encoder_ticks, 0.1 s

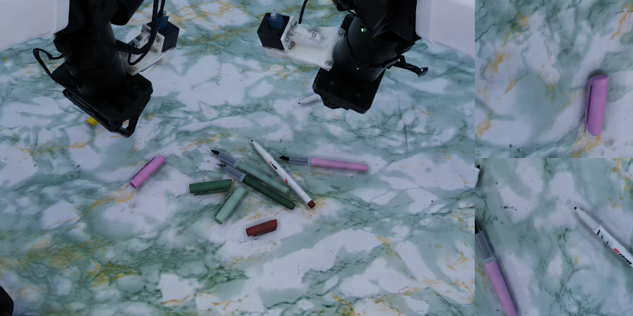R joints 36 105 86 -56 2 -38, 335 -75 122, 24 12 -96, 93 -31 19, 31. L joints -20 94 70 -63 0 12, 279 199 98, 3 -1 -100, -55 -83 -1, 40. Camera -109 9 707, 49 5 -87, 10 -100 0
2454,3243,3031,1409,2074,1615,31,1819,3112,2840,1334,2051,2188,40

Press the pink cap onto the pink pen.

2490,3321,3152,1257,2059,1561,31,1816,3119,2847,1307,2050,2191,39
